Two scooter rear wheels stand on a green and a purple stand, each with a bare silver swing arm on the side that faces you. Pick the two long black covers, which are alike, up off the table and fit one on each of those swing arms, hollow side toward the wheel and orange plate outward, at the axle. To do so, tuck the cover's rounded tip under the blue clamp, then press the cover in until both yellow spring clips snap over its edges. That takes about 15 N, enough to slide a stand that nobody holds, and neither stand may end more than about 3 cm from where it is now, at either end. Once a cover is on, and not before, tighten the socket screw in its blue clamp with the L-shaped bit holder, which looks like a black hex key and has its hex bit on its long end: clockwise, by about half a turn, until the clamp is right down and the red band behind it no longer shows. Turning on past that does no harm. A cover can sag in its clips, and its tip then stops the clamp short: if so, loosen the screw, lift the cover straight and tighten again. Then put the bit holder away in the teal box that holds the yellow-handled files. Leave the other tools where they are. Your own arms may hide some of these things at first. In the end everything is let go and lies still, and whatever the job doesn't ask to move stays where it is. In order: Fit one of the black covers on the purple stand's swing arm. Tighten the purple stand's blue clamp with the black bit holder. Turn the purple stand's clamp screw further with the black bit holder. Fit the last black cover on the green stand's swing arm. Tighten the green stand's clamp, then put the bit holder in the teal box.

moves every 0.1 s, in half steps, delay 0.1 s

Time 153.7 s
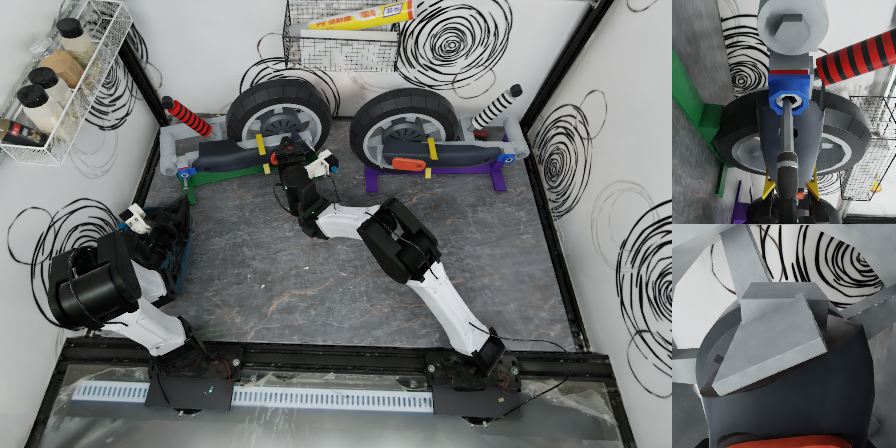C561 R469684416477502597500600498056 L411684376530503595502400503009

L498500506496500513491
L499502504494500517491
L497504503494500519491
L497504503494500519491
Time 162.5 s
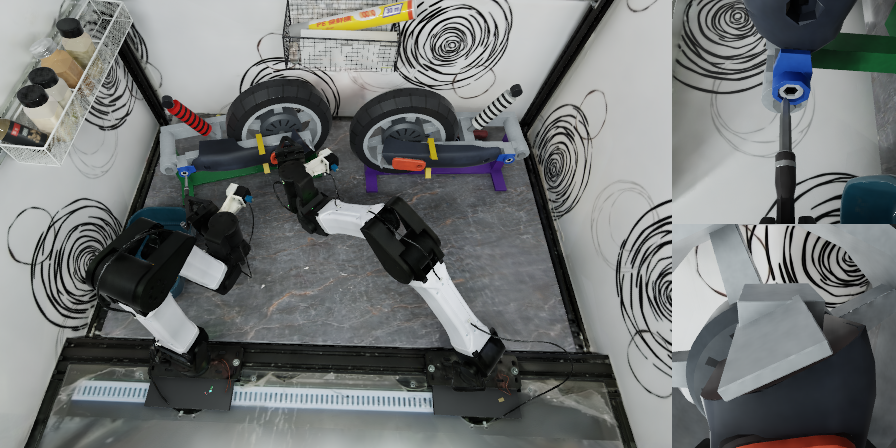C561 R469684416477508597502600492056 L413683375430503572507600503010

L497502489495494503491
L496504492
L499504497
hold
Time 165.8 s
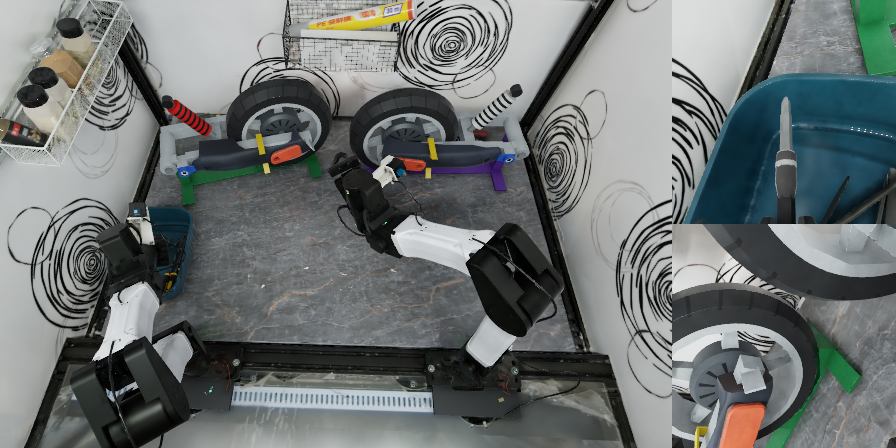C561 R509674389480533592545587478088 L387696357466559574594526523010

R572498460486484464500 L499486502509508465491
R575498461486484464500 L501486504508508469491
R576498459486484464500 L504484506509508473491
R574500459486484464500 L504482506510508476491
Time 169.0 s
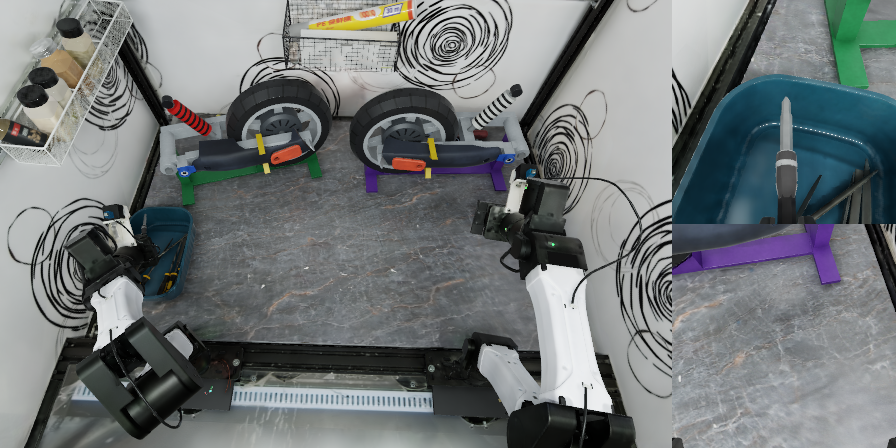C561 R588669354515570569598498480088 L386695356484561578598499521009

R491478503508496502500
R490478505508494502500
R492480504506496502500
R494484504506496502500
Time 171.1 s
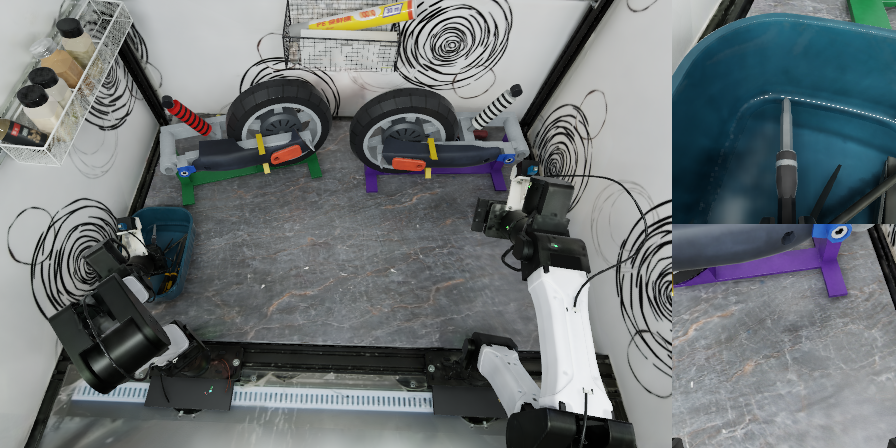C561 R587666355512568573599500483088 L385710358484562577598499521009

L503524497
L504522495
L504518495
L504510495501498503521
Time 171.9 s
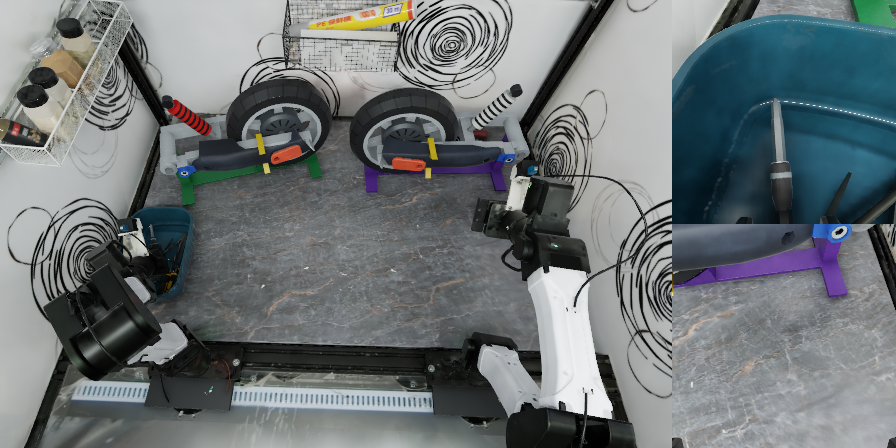C561 R587666355512568573599500483088 L384712359483559579598501521029

L509516490
L504510495
L503504499
hold
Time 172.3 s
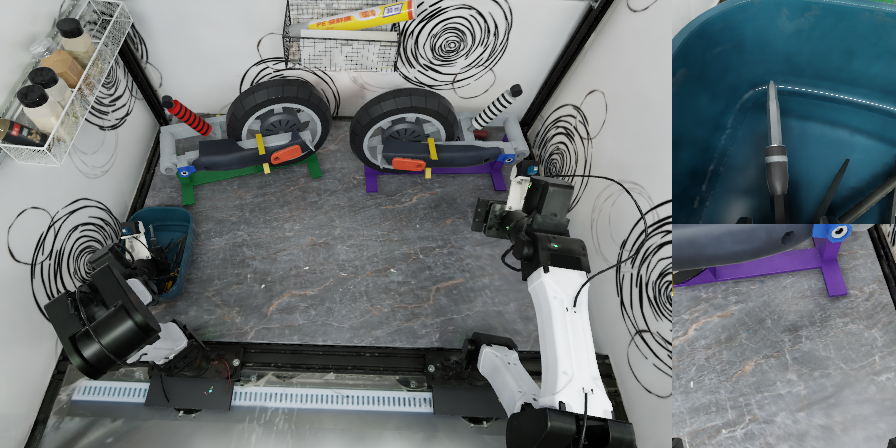C561 R587666355512568572599500483088 L385714357483561578598500521029

hold
hold
L501478498
L501456498
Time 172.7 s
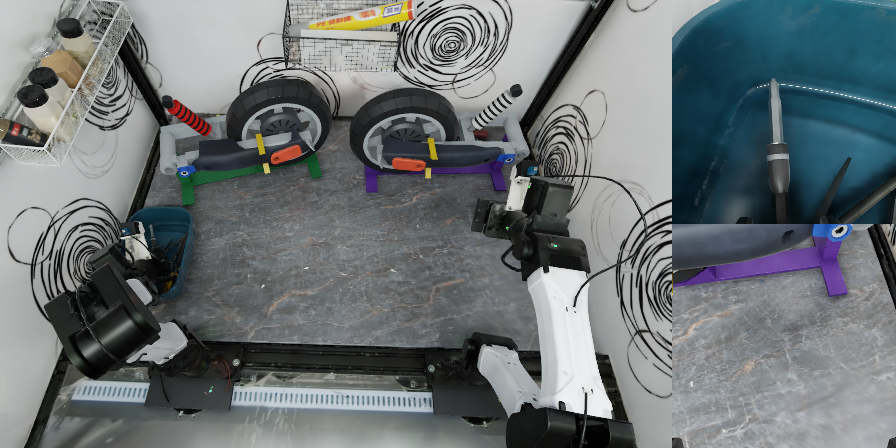C561 R587666355512568572599500483088 L385714357483561577598500522029

L500426500
L499404504
L508400501497502497540
L520408492492502493540
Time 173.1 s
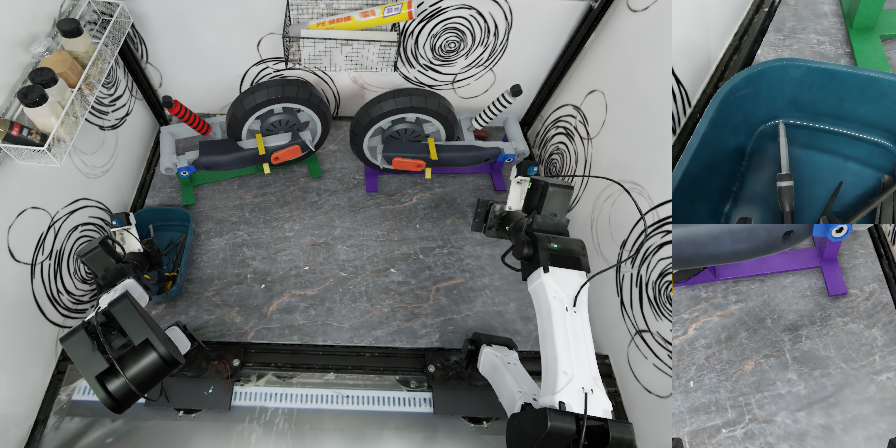C561 R587666355512568572599500483088 L383701358480557580597503522039

L531420487489502490539
L536422486487500489519
L534434486487500489510
L530440484489498490500
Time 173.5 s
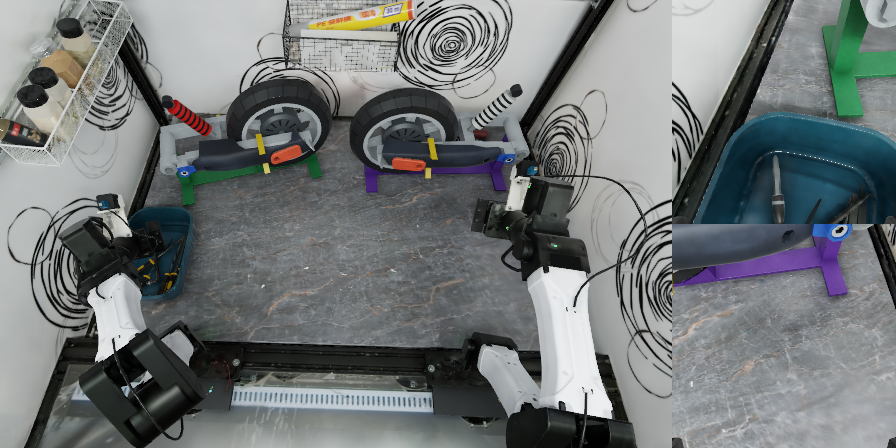C561 R587666355512568572599500483088 L386685359481557580598502521086

L522466484490498493500
L515484486492498493500
L510494489495498496500
L506490494
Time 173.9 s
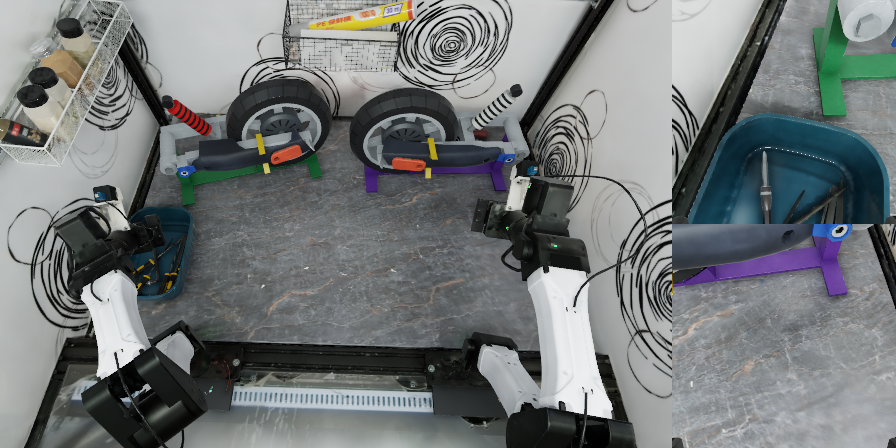C561 R587666355512568572599500483088 L389680358483561578598500522086

L503486497
L503484499
L502482501
L501484503
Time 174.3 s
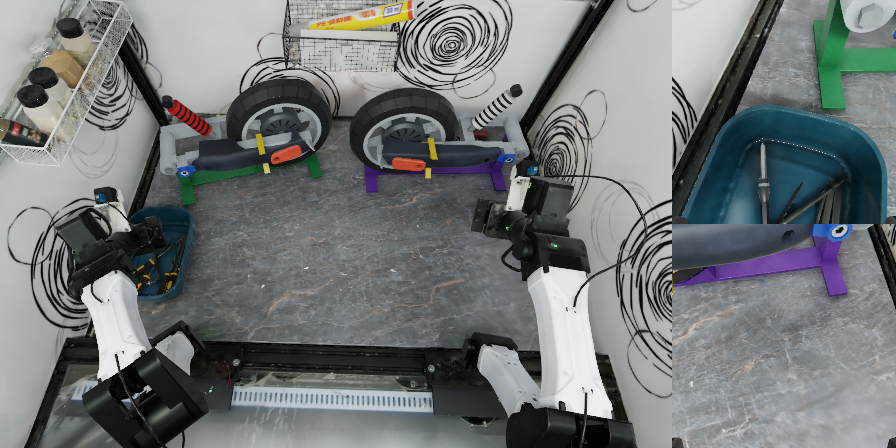C561 R587666355512568572599500483088 L389680357483562577597499522086

L501490503
hold
hold
hold
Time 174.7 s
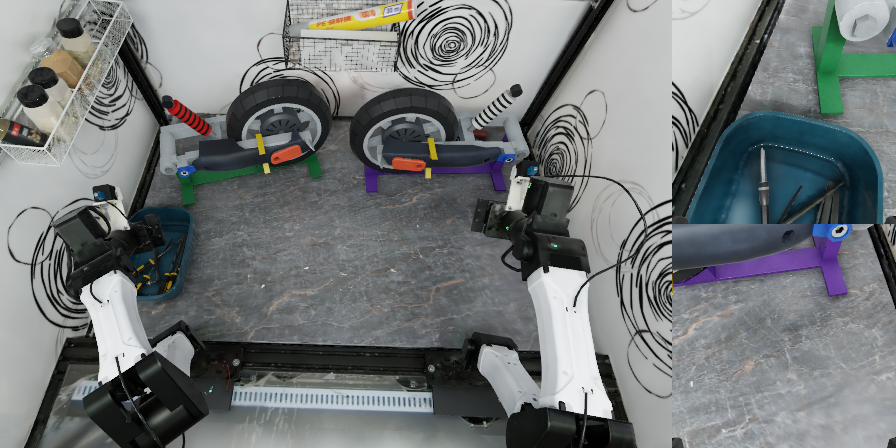C561 R587666355512568572599500483088 L389679357482561577598500522086

hold
hold
hold
hold
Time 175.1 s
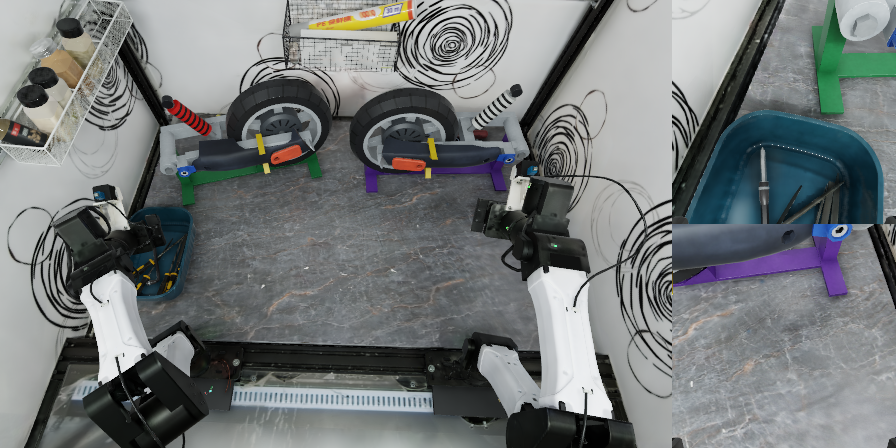C561 R587666355512568572599500483088 L389679357482561577597500522086

hold
hold
hold
hold
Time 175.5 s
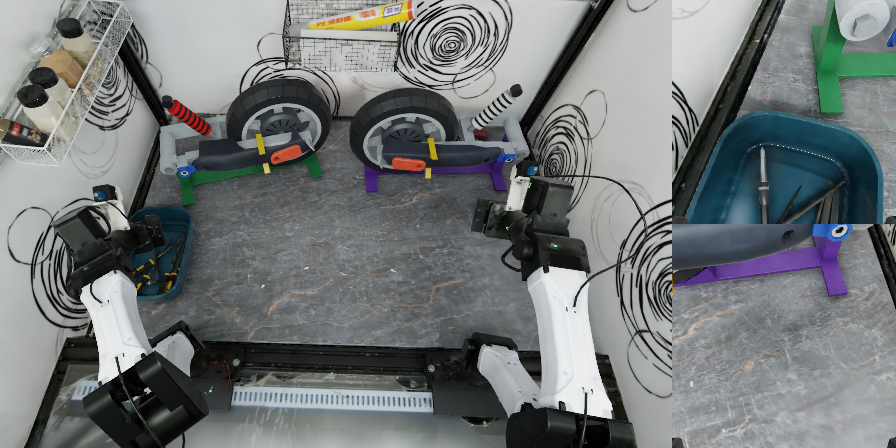C561 R587666355512568572599500483088 L389679357482561577598500522086

hold
hold
hold
hold
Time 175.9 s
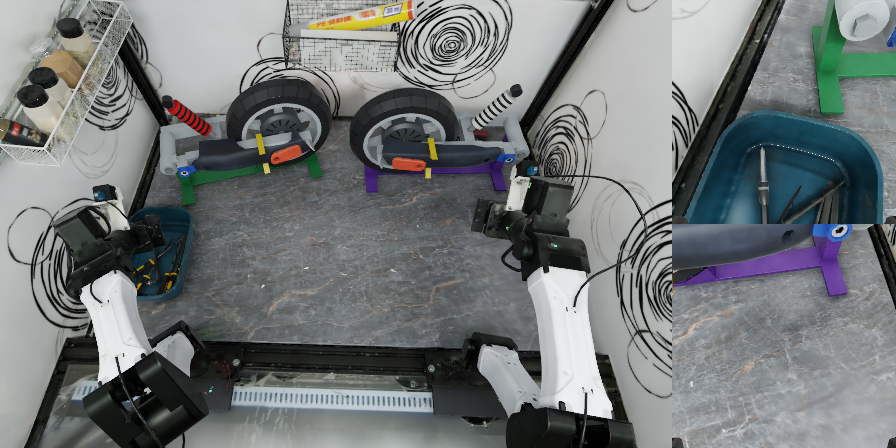C561 R587666355512568572599500483088 L389679357482561577598500522086

done
